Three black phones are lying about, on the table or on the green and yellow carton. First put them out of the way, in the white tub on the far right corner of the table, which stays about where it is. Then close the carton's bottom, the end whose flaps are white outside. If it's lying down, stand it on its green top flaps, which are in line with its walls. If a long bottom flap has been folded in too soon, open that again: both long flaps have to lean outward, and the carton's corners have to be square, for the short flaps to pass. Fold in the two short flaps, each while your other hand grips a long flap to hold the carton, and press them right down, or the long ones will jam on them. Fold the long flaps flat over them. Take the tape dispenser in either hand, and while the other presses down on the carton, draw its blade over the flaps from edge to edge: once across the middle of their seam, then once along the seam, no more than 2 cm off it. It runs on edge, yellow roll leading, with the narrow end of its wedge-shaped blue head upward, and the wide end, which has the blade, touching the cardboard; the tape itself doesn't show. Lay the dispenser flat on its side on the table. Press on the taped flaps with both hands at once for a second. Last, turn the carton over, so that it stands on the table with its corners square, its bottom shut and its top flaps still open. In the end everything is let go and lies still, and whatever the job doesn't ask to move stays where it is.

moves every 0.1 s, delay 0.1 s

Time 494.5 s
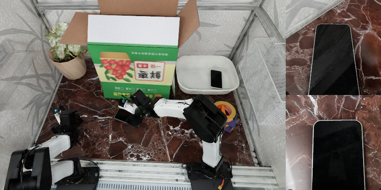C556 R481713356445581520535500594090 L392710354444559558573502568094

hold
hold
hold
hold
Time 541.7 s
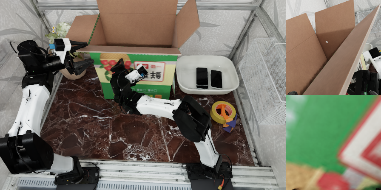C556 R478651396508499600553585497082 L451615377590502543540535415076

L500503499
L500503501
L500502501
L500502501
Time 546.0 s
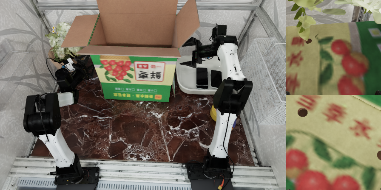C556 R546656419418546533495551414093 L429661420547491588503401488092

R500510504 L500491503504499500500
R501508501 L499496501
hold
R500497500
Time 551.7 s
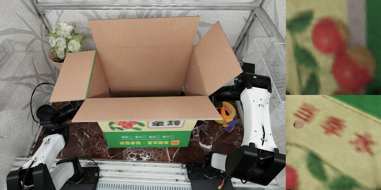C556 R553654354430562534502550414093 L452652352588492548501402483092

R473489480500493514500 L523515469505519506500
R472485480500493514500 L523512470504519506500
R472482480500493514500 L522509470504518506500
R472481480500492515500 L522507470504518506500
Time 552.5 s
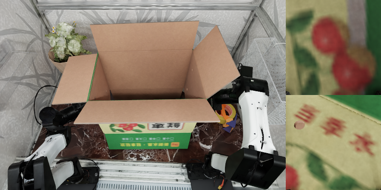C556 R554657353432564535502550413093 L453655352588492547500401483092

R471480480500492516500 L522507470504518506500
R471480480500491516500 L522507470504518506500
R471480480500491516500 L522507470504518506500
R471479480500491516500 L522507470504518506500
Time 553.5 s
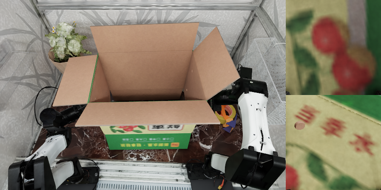C556 R554658353432564536503551414093 L453656351588492547501402482092

R481495480499493511500 L517510475503514504500
R486498483498494509500 L513508480501511503500
R493500487497497506500 L506506488499507501500
R500502492497499503500 L500503495497502499500
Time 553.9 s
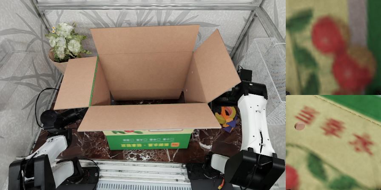C556 R554660353433564537503552415093 L453657350589492545502402480092

R509503498499502501500 L491504501495497498500
R517503504502506498500 L482504505493492497500
R525502509509507492500 L472512503486489494500
R528500510516506487500 L466518499480487491500
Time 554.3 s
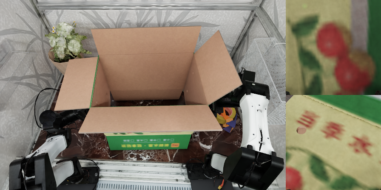C556 R557660353433564538500552414093 L451658351587493548501401484092

R528496511525502479500 L464526490471486485500
R526494509532498473500 L466534481463486479500
R524491509535495468500 L467528479460486473500
R524490509536495466500 L468521479460486468500
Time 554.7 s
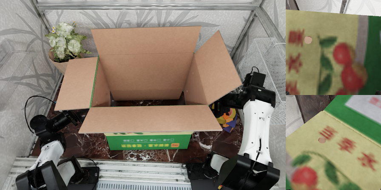C556 R564658355445563554508569428093 L437662351576496565491400504092

R525486511535495464500 L469503484464487466500
R526483511535496463500 L470484488468487467500
R526478511535496461493 L475458491477490473500
R526475510534496460493 L480446493482491477500
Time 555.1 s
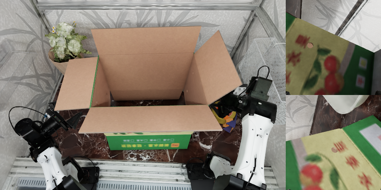C556 R569654355460558571536581454092 L423658348561501579466410527092

R525471509532496459490 L488443492486494480495
R526468509531496458493 L492441493488496482495
R527465509529496457488 L496440494490497484494
R528461509527496455492 L499439494491498486500
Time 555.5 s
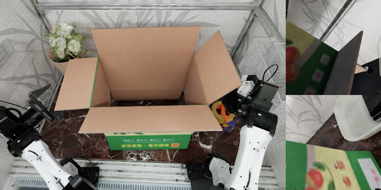C556 R574646356474547584566572480079 L417634348553502585454416530087

R532452510524498455486 L504439493493499489500
R535442511523500454490 L506437492494499491500
R541430512520505457484 L510439491495500493500
R545430513516510461489 L512439491496501494500
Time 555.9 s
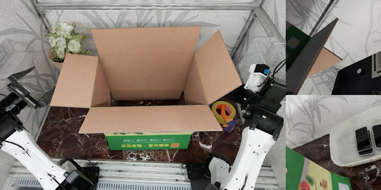C556 R582635357488537592590543494061 L416610347551502586451419532085

R547428511511516468484 L515441490498502497494
R546428508509520473490 L517444491499502498494
R537427504507523478484 L521447490501503502495
R530431500505525481489 L524449489502504505500
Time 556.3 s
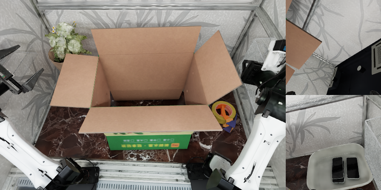C556 R594613362508528596598515487041 L419586345552502586454416529080

R509436499503522482483 L527454489505506510500
R496440498502519482488 L527461490508507513500
R476454500499512481483 L529472490512508518493
R465467501497507480489 L531475489517509523493
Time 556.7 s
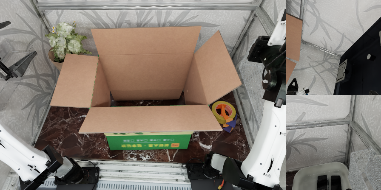C556 R591591366522520596598497478020 L427567342557501582470407522077

R452483503495501478490 L532480488522510527493
R446491505496497477495 L535482486526511531500
R443500507498494477492 L534484486530510532494
R441502509501492478500 L533484486533510533500
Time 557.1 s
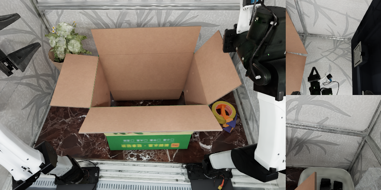C556 R567585370511521597597476494002 L438560338568499573495400503069

R446510512504492481500 L529487487536508532494
R449515516507492485500 L529487487539508531500
R462520517507494490500 L529493487541506529494
R473515512509496495500 L530497485543505528500
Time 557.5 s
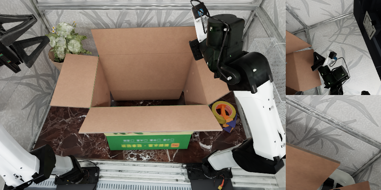C556 R546597375499527596588454513000 L450556333579496561520407468062

R490501505510499500500 L529510485543502525493
R499492499510501503500 L529518486543500524495
R504482496510502505500 L529533487540498523493
R506482495509503505500 L529539488540497523495
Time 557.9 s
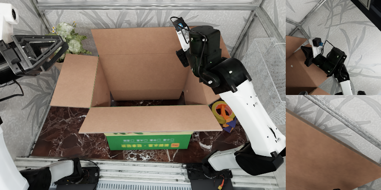C556 R540606379496528596583447519000 L463561325588493547529430434054

R505483495507503505500 L529544488537496525492
R505485496507503505500 L529546492535495527495
R505486496506503504500 L528539490535494530493
R506486496506503504500 L525539489535493532495
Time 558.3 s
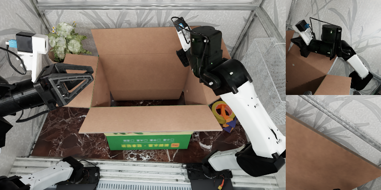C556 R540605378496526596583447518000 L477574313594496533530463412045

R506487496505503504500 L521531488538493533494
R505490498504503503500 L520527491540493533500
R502495499502502502500 L519522492542494532500
L519520492543494530500
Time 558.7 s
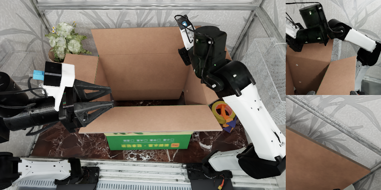C556 R541601377497521598585448513000 L488581302596508527527505404039

R499503501 L516521492544494527500
R499503501 L514520492544494524500
R499503501 L512525493544494521500
R499502501 L515531493543494520500
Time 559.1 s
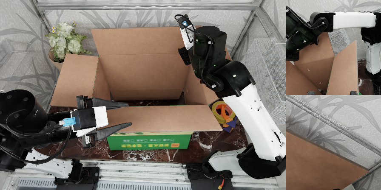C556 R541601377498521598585449512000 L496586294594517529519544412039

R499502501 L513536494540495518500
R499502501 L509533495537496514500
R499502501 L503527497530497510500
R499502501 L499522498524498507500
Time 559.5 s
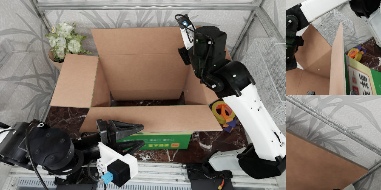C556 R541601377498521598585449512000 L504604287590524537503580441039

R499502501 L497513499516499504500
R499502501 L496511499510500502500
R499502501 L495504501506500500500
L494502502503500500500
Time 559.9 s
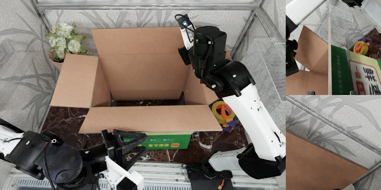C556 R541601377498521598585449512000 L505610286589523540497589455039

L494499503
L494499503
L494499502
L494499502
L494500502
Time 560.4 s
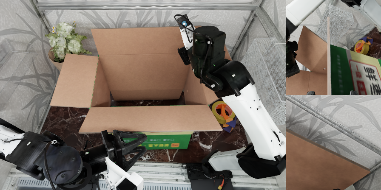C556 R541602378498521598585449513000 L505610286589522541497590456039

L497501501
L499502500
L501502499
L502502499
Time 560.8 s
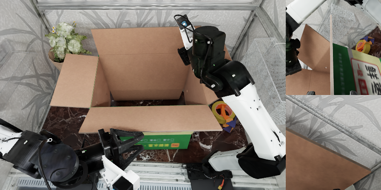C556 R541602377498521598585449513000 L503610286589521541498590457039

L502502500
L501501500
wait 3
L496505507501495503500
L490510514501490506500
L481515523501483510495
L473517529501477512495
L471513530500476511494
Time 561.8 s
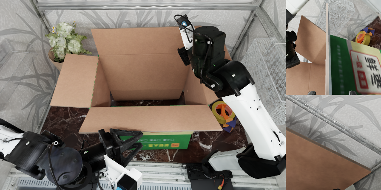C556 R541602377498521598585449513000 L502613290583526549496591458036

L471511529499476510500
L478508522498481507500
L484505517498486505500
L489502510498492502500
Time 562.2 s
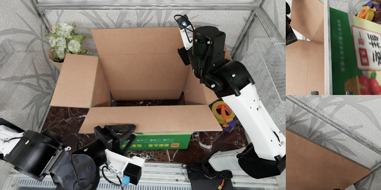C556 R541602377498521598585449513000 L497616297570533563496590457031

L492499507498495500500
L493497506499496499484
L494497506499496499484
L494497506500497499491
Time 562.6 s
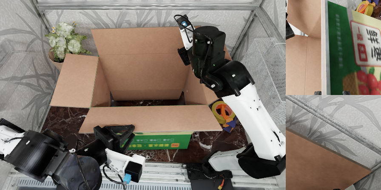C556 R541602377498521598585449513000 L496617297568535565496590456024

L494497506500497499500
L495497505500497499500
L495497505
L496498504500498499484
